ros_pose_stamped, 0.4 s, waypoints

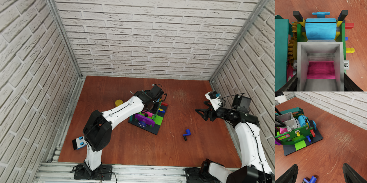R 304 -282 251, 64 54 -55, 64 -77 0, 78. L 347 1 166, 44 -18 -88, -41 -91 -2, 64. Camera -111 93 905, 61 -2 -79, 2 -100 4
right_pose: {position: {x: 0.3045, y: -0.2825, z: 0.2513}, orientation: {x: -0.827, y: -0.299, z: -0.447, w: 0.164}}
right_gripper: {position: 0.0784}
left_pose: {position: {x: 0.3466, y: 0.0013, z: 0.1655}, orientation: {x: 0.948, y: -0.203, z: 0.241, w: 0.042}}
left_gripper: {position: 0.0638}

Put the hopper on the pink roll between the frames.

right_pose: {position: {x: 0.3045, y: -0.2824, z: 0.2513}, orientation: {x: -0.827, y: -0.299, z: -0.447, w: 0.164}}
right_gripper: {position: 0.0788}
left_pose: {position: {x: 0.3467, y: 0.0012, z: 0.1567}, orientation: {x: 0.948, y: -0.204, z: 0.241, w: 0.041}}
left_gripper: {position: 0.0524}
